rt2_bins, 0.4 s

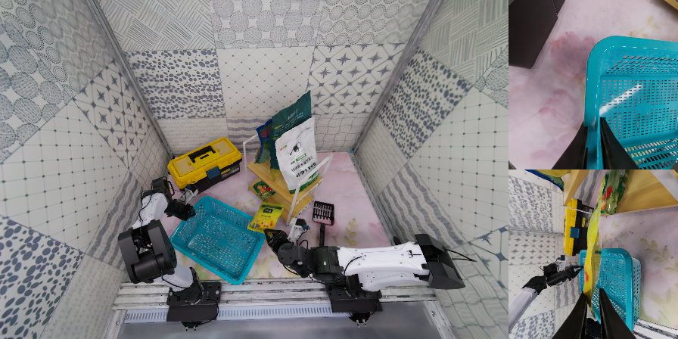R 158 16 198, 74 52 -43, -22 -41 -88, 15. L 299 347 97, 24 -32 -92, -48 -86 18, 17. Camera -107 66 894, 63 -1 -78, -3 -100 -1

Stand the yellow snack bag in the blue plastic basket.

0 102 99 145 85 146 161 255 102 91 127 127 127 144 249
